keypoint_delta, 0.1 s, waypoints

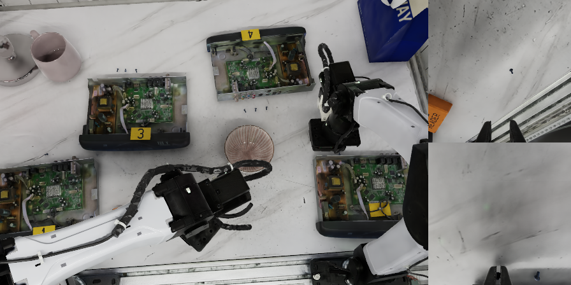R 258 812 264, 1 100 -5, 100 -1 3, 4. L -46 736 73, -2 100 -2, 76 0 -66, 18. Camera 833, 0 95 32, 100 0 0

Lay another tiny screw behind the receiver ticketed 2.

R503511506504500510495500510 L523556498509500503496500501
